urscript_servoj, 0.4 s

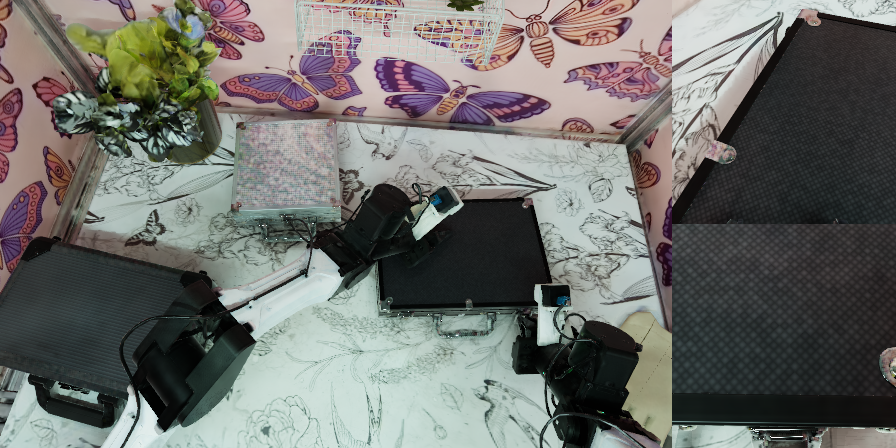R joints -8 84 22 16 -12 -12, 328 -319 31, 71 10 -70, 14 -99 0, 7. L joints -41 143 105 10 17 11, 478 -165 75, 45 -77 -45, -87 -49 -4, 38. Camera 141 -17 775, 42 5 -91, 10 -100 -1
servoj([-0.1468, 1.4586, 0.3829, 0.2859, -0.2048, -0.2118]) # right
rq_move(235) # right
servoj([-0.7169, 2.4881, 1.8361, 0.1705, 0.2988, 0.2002]) # left
rq_move(154) # left

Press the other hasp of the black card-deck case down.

servoj([-0.1234, 1.5443, 0.4326, 0.3067, -0.1779, -0.1910]) # right
rq_move(237) # right
servoj([-0.7189, 2.5079, 1.8214, 0.1253, 0.2952, 0.2024]) # left
